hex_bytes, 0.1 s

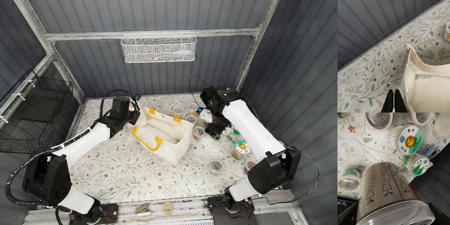R 235 597 405, 31 93 20, 62 -36 70, 86. L -193 622 540, 12 56 82, 86 36 -37, 5. Camera 825, -1 76 65, 100 1 0

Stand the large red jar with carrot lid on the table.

80F7D188D81F7A87FF22D800800800800800800FFF
